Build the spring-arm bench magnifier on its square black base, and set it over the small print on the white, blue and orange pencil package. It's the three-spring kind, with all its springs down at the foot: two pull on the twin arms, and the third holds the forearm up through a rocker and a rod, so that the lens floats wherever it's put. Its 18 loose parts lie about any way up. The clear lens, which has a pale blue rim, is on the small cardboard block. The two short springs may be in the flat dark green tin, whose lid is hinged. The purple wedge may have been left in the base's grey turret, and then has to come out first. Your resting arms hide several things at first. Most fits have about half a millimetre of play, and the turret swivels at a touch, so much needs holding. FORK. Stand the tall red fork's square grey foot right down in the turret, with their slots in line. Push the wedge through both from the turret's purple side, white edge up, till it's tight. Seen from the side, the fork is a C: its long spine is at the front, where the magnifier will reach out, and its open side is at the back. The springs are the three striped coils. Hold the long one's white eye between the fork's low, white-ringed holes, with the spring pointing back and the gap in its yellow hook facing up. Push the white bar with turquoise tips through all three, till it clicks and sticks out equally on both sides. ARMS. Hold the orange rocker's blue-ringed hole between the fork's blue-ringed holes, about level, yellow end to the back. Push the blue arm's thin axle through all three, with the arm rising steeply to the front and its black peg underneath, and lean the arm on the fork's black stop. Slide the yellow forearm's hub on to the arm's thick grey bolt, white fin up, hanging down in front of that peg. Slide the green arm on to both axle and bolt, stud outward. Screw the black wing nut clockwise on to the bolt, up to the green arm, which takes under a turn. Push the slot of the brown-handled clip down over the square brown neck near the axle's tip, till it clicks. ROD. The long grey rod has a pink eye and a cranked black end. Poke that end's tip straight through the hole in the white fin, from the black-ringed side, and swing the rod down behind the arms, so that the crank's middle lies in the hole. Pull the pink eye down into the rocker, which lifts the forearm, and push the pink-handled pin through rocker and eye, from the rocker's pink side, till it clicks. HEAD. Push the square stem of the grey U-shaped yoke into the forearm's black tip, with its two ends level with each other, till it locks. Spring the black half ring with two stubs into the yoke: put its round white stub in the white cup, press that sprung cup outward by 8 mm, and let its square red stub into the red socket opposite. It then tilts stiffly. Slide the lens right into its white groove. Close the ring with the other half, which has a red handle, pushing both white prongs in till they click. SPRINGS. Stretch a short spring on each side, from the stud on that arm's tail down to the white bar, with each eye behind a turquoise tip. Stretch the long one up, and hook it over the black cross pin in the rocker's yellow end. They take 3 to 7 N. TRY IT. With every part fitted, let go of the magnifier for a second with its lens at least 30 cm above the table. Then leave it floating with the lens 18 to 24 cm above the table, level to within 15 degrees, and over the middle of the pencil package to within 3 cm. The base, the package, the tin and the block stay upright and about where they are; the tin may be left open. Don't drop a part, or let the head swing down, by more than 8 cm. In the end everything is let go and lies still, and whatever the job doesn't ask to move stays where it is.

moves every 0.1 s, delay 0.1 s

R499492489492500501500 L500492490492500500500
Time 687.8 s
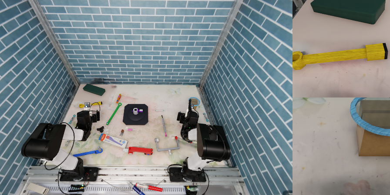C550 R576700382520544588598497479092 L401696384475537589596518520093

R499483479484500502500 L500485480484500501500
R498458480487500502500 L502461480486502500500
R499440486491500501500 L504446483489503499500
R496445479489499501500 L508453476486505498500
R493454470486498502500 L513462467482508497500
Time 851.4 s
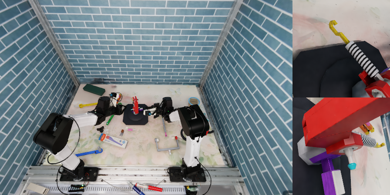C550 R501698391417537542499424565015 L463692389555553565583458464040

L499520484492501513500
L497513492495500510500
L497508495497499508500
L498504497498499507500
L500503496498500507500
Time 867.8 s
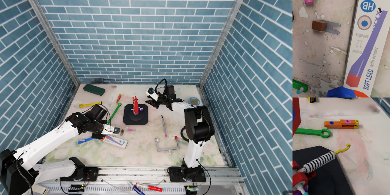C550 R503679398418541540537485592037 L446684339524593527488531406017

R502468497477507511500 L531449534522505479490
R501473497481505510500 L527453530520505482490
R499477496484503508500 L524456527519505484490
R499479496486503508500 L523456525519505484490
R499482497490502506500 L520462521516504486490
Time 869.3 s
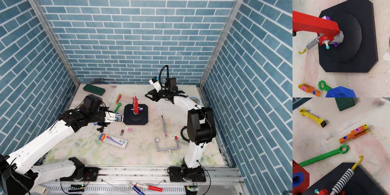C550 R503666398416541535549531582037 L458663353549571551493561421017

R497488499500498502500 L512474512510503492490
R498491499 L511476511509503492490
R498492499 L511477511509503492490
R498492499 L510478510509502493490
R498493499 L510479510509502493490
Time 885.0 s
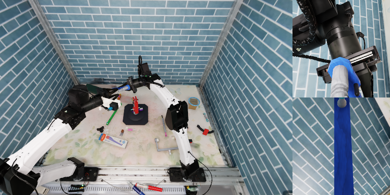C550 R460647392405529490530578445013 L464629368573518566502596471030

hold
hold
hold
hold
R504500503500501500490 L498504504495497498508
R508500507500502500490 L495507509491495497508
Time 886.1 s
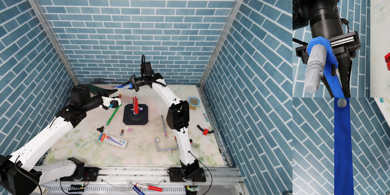C550 R465646397404529495527579444013 L462635371569527567508589456037

R530501523500507500490 L490503520487488494500
R531501522499508500490 L490504519487488494500
R533501523499508500490 L490505520487487494500
R530507513497508496490 L490505520488487494500
R528512502494509491490 L491504518489488494500
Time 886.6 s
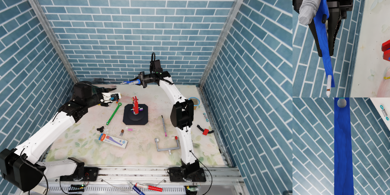C550 R477646407404529506520579442013 L459639377562535570519580443037

R525517492492509487490 L491503518489489495500
R525518486491509485490 L491502517490489495500
R532512479492510484490 L488505520488486494500
R539510475492511482490 L486509522485484493500
R533507478494508486490 L488506519488486494500
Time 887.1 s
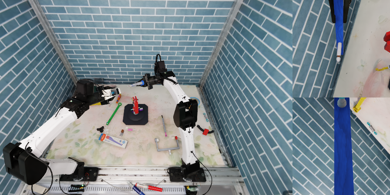C550 R487652406410542513523570433013 L456642382556542571530570435037

R533506478493507487490 L487508520487485494500
R531510475491506487490 L485510519486484494500
R528515471488505487490 L482512523485481493500
R526514471488504489490 L480515524484479493500
R520511473489503491490 L480517522483479493500
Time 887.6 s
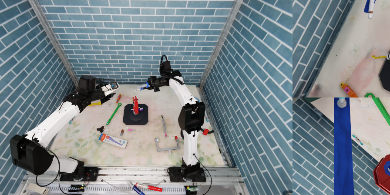C550 R497654400418554516526561425013 L452648389547551572546556431037

R516511475489502493490 L480516522483478493500
R511510477489501494490 L478517520484478493500
R508510477488501495490 L478518519484477493500
R505509479488501496490 L478520518484477493500
R503509481489501496490 L479520519485477493500
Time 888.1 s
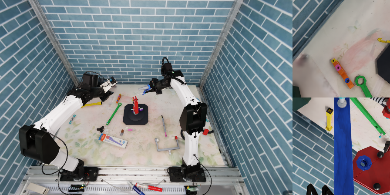C550 R500656395421560512527552419013 L445655395534563569565537434037

R499508481490501496490 L482523519485477493500
R496507481492500497490 L485525519484477493500
R496506483493500497490 L491530521483477493500
R498506484494500497490 L495534521483478493500
R501503487495500497490 L498540520483478494500
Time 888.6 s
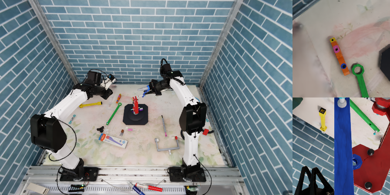C550 R499657393421561509527547416013 L441665402524574563583518447037

R503503488496501497490 L499543519482478495500
R503503488496501498490 L500541517484479496500
R503503489496500498490 L499536514486480497500
R502501490497500498490 L499531509488483498500
R501499493 L500519505492488500500
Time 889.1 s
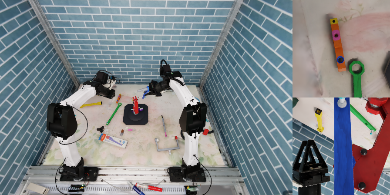C550 R500659391422563507527544415013 L440682409516585550594502467037

R500499495 L502516505494491501500
R500499497 L503515505495493502500
L504516507496495502500
R500503500 L503517506495496502500
R500502501 L502515504496496502500
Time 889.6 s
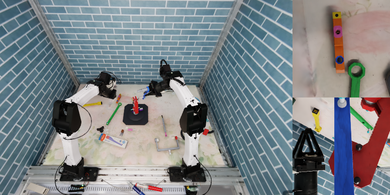C550 R500658389423563507528544414013 L441686411514587547596499474037

R500502501 L502513505496497503500
L503512504497497503500
L503513505497497503500
L503512503497497503500
L502509503497498503500
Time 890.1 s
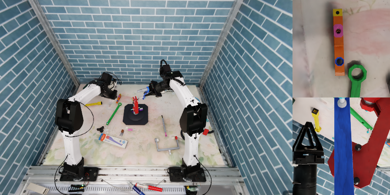C550 R500658389423563507528543414013 L441690412513589545597498476037

L502506502498498503500
L501505501498499503500
L501506501498499503500
L501506500498499503500
L501506500498499502500
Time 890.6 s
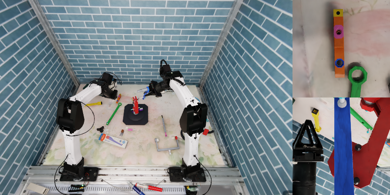C550 R500658389423563507528543414013 L441691413512589544597499477037

L501505499
L500502500
hold
hold
hold
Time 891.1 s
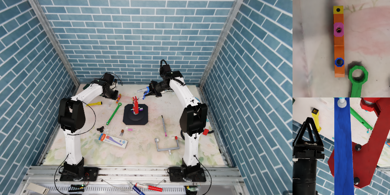C550 R500658389423563507528543414013 L441692413510590543598500478037

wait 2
L502507513502500500500
L503513527504499500500
L504520538506499499500
L503516531506499499500
L502514530506499499500
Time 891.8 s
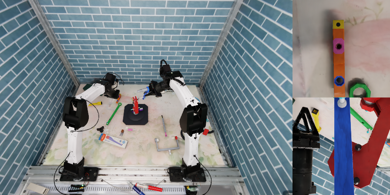C550 R500658389423563507528543414013 L443697419510590543598500478037

L503512532507499499500
L504513536508499499500
L503519532506499499500
L501514521505499499500
L500510519504499499500
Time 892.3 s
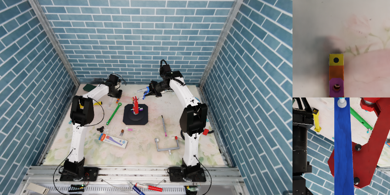C550 R500658389423563507528543414013 L445706428510588546598501478037

L500507518505499499500
L500504517505499499500
L499508514503499499500
L498508513503499500500
L498507514503499499500
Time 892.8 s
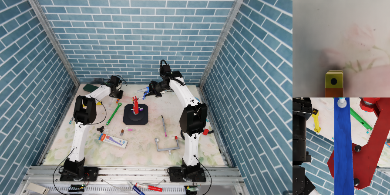C550 R500658389423563507528543414013 L446710432510588547598500479037

L497504510503499500500
L498503510503499499500
L498503510503499499500
L498505512503499499500
L498506512
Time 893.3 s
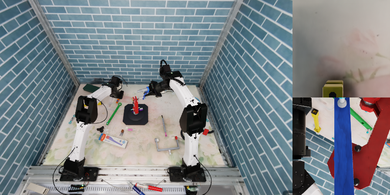C550 R500658389423563507528543414013 L446713434510588547598501479037

L497505510
L497502508
L497499508503499499500
L497497508503499499500
L497498508503499499500
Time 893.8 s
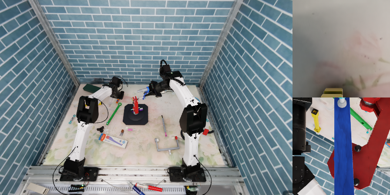C550 R500658389423563507528543414013 L447715434510588547598501479037

L497498507503499499500
L496499506
L496500505
L496501503
L498502501
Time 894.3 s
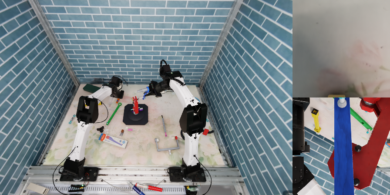C550 R500658389423563507528543414013 L446714436510586549598500479037

L499503499
L501503498
L501504497
L501504497
L501504497
L501503498
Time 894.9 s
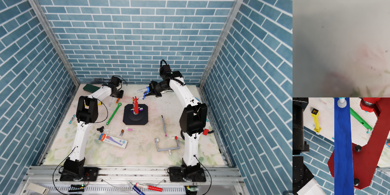C550 R500658390423563507528543414013 L446714437510586550598500480037

L501501498
hold
hold
hold
hold
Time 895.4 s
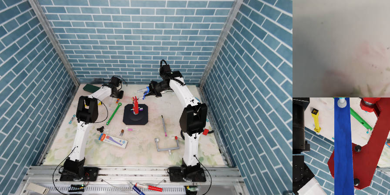C550 R500658390423563507528543414013 L446715436510586549598500480037

hold
L500499500500500500469
L500499500500500500469
L500499500500500500484
L500499500500500500494
L500499500500500500493
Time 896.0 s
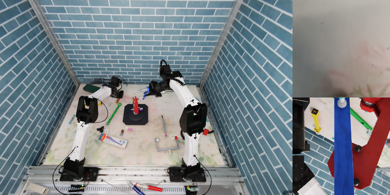C550 R500658390423563507528543414013 L446715436510586549598500480013

L500499500500500500493
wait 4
L500490500
L500480500
L500465500
L500450501
